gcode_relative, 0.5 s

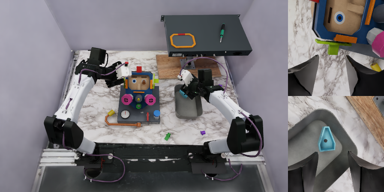R 358 -235 119, 61 31 -72, 72 -61 34, 57. L 351 166 241, 37 -62 -69, -92 -15 -36, 52. Camera -164 42 956, 49 -1 -87, -1 -100 1

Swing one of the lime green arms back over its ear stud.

T1 G91 G1 X0.0 Y0.0 Z0.0 A0.0 B0.0 C0.0 S57.3
T2 G91 G1 X1.0 Y1.7 Z-0.6 A0.3 B-0.3 C0.1 S52.2
